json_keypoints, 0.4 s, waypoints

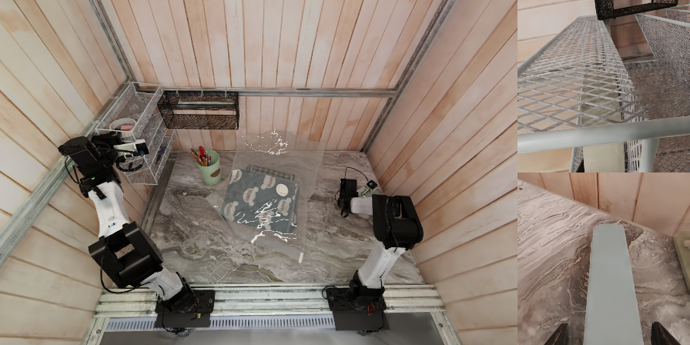R 397 -447 40, 41 -73 -54, -87 -49 1, 59. L 451 530 393, 100 6 -6, -7 10 -99, 22. Camera -121 55 881, 63 -2 -78, -1 -100 1
{"right": {"points": [347.7, -358.8, 104.9, 431.5, -427.1, 39.6, 362.8, -466.1, 40.0]}, "left": {"points": [331.8, 522.0, 400.5, 449.9, 531.7, 372.0, 452.8, 527.4, 414.0]}}

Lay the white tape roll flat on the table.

{"right": {"points": [338.0, -343.3, 122.6, 421.7, -411.6, 57.0, 352.3, -450.7, 57.6]}, "left": {"points": [325.4, 522.4, 400.6, 443.5, 532.1, 372.7, 446.4, 527.8, 413.7]}}
